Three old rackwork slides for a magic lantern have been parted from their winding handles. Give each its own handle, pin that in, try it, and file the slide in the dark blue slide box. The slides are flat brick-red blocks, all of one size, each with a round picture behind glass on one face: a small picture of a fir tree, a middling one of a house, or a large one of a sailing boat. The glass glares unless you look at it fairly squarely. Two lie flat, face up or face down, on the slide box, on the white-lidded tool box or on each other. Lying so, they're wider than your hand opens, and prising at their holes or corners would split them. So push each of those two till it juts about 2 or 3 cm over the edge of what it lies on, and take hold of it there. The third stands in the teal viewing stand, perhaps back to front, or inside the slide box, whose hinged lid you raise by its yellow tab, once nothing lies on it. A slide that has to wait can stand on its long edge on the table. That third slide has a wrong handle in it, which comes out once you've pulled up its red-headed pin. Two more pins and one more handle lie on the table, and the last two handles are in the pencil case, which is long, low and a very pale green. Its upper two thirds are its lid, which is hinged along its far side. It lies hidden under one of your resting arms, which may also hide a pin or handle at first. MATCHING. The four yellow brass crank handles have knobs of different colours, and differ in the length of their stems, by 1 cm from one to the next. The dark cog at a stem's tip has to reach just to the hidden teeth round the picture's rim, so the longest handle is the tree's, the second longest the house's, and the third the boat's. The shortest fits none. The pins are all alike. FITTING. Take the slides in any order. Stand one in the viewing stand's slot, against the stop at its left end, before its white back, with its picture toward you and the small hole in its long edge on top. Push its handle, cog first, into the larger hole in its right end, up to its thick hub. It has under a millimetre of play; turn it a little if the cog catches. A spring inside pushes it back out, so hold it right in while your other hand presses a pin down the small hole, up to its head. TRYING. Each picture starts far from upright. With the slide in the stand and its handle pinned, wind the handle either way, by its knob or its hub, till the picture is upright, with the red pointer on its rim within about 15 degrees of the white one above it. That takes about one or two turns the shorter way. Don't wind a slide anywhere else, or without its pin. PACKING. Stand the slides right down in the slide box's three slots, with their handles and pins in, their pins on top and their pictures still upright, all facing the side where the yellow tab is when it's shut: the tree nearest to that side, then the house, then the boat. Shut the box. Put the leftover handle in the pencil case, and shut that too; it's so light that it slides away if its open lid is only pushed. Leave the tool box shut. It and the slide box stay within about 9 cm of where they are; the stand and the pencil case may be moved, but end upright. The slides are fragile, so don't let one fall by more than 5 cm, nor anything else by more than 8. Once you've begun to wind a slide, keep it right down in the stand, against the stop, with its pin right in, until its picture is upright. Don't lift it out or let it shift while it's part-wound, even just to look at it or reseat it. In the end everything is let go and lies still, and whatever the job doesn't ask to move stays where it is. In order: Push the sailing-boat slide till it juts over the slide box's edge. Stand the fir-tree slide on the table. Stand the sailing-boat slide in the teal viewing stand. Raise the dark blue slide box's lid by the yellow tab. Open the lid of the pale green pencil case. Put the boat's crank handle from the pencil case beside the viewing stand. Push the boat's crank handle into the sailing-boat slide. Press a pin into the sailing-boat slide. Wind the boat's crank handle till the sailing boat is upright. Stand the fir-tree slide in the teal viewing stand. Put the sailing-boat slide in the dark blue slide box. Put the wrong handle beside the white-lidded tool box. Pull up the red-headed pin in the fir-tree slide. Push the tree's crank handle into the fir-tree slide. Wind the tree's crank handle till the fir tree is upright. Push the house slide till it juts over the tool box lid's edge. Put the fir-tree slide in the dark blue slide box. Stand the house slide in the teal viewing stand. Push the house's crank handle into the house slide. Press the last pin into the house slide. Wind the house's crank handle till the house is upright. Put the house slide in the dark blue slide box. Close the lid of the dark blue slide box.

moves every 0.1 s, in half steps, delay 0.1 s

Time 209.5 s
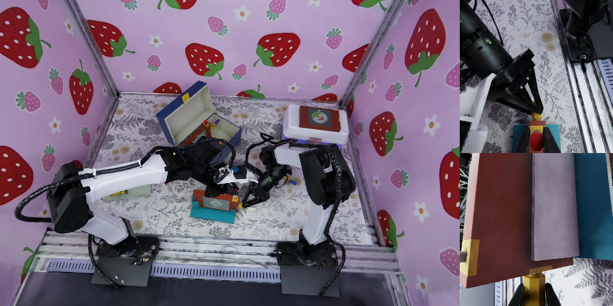C556 R517710334434556450509572568018 L510684336573568490485501401011

R546502490504494498490
R546500490504494498490
R548500490506494498490
R548500490506492498490
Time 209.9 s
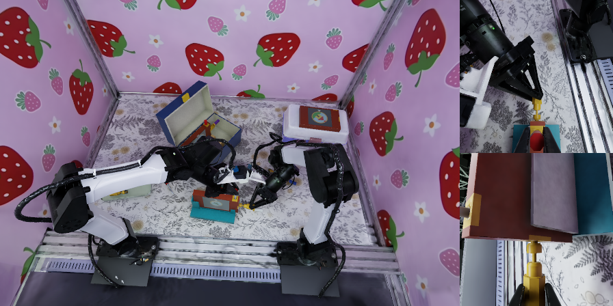C556 R523711333434555449510573568018 L510684336573568490485501401011

R550500489506492498490
R550500489508492498490
R550500489506492498490
R552498491506494498490
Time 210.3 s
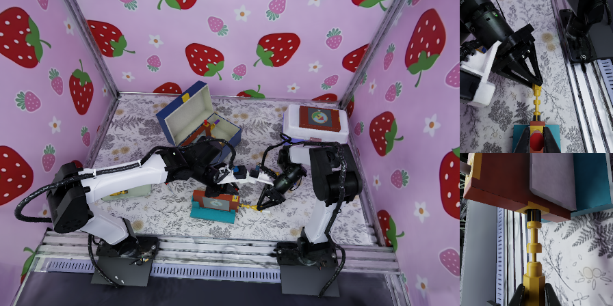C556 R530711332435557449510573568018 L510684336573568490485501401011

R544486496508506504490
R542480498512518505490
R544470504520528505490
R547462516532534504490
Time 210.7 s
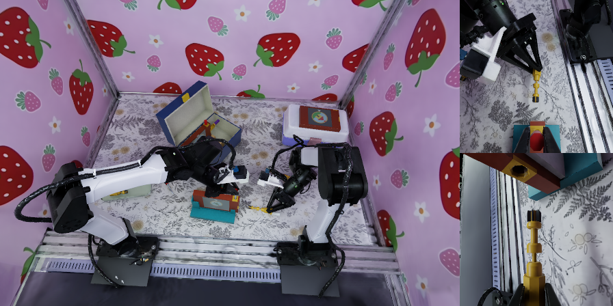C556 R539713331434559454516571568018 L510684336573568490485501401011

R551458527538536502490
R554456533540536500490
R556454543542532496490
R558452547542530494490
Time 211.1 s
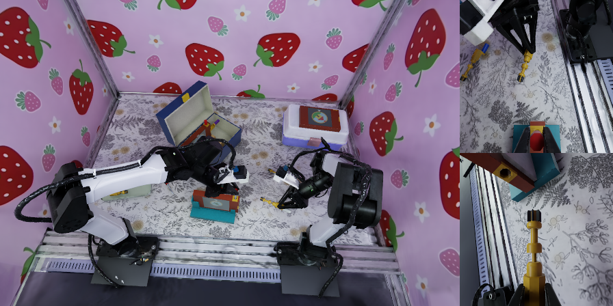C556 R549709335429567480533558574018 L510684336573568490485501401011

R538460534530518496490
R540458542532514494490
R547454554536512490490
R547454554538512490490
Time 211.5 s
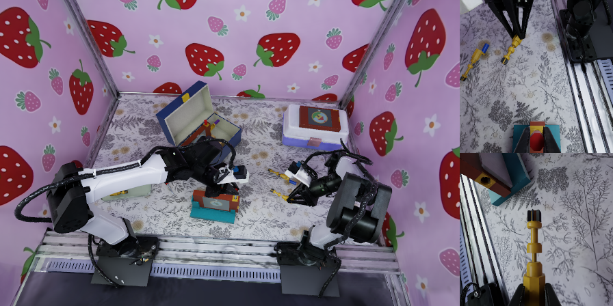C556 R556706340431572498545546576018 L510684336573568490485501401011

R553454561541510486490
R555458567541506484490
R558460571543504482490
R562464579545502480490
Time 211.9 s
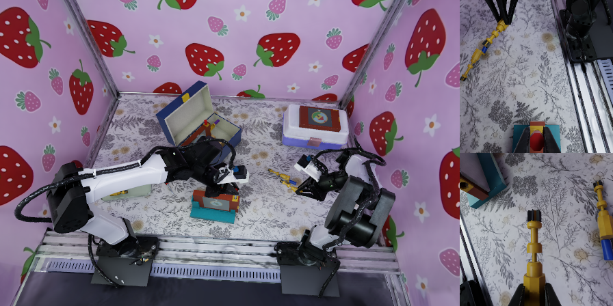C556 R565702347436576512553533578018 L510684336573568490485501401011

R564470581543500480490
R564472585543500478490
R567480589545498476490
R569486591545498476490
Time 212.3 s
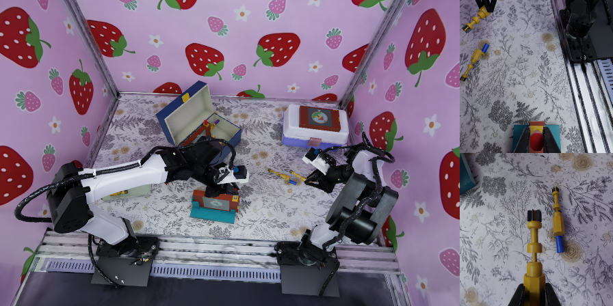C556 R574701356444580523557516581018 L510684336573568490485501401011

R571488595545498474490
R573496598547496474490
R573500598547496472490
R573506600547494472490
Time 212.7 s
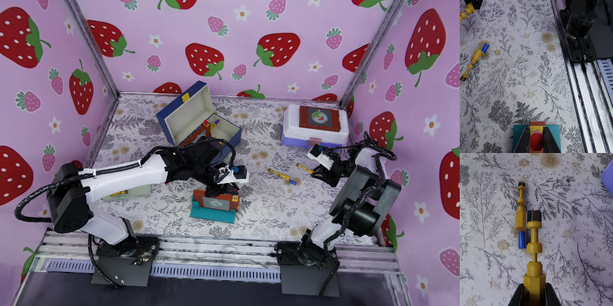C556 R582705365452581533557501582018 L510684336573568490485501401011

R558496585541496476490
R556502581541496476490
R552508577541496476490
R550518572537496478490
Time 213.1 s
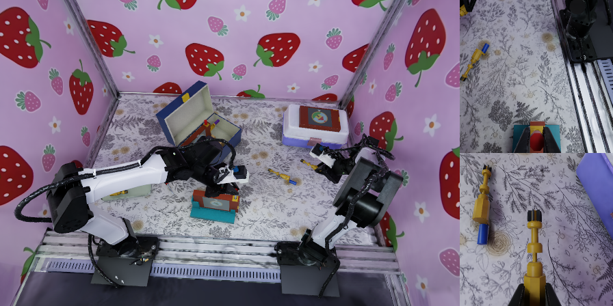C556 R589710373459582541556487582018 L510684336573568490485501401011

R543518564533496482490
R537508556531496484490
R531500551529496484490
R524496543527496487490
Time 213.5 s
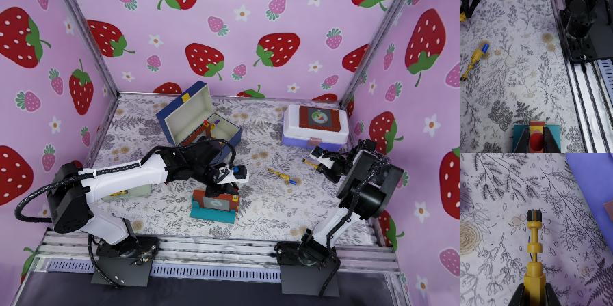C556 R594718378463581546554479581018 L510684336573568490485501401011

R520494539525496489490
R518490537524496491490
R518488535522496491490
R516488535522496493490
